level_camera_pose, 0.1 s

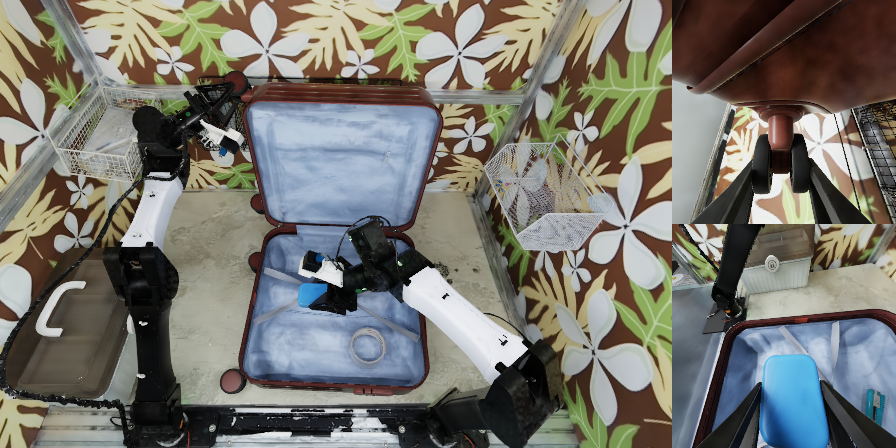R -37 676 336, -78 62 0, 6 7 100, 52. L -229 416 702, 80 -32 51, 0 85 52, 46. Camera 899, 1 79 62, 100 -1 0
R491669334422562500506507600052 L443604426580468551500585552046

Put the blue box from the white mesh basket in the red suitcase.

R482677330421560488492510599046 L443604426579468551501585552039
